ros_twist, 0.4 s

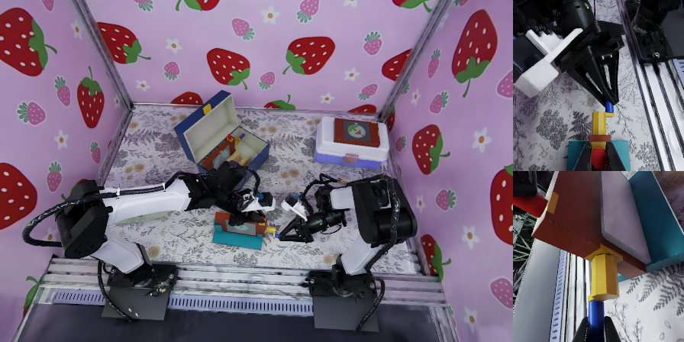R 126 -121 67, -29 88 -38, 68 -9 -73, 12. L 150 -49 146, -9 -74 -67, -99 12 0, 11. Camera -194 -42 911, 56 1 -83, 4 -100 1

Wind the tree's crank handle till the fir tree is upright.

right_twist: {linear: {x: 0.017, y: -0.002, z: 0.015}, angular: {x: -0.01, y: -0.14, z: 0.01}}
right_gripper: {position: 0.007}
left_twist: {linear: {x: -0.001, y: 0.000, z: 0.000}, angular: {x: 0.00, y: -0.01, z: -0.01}}
left_gripper: {position: 0.000}
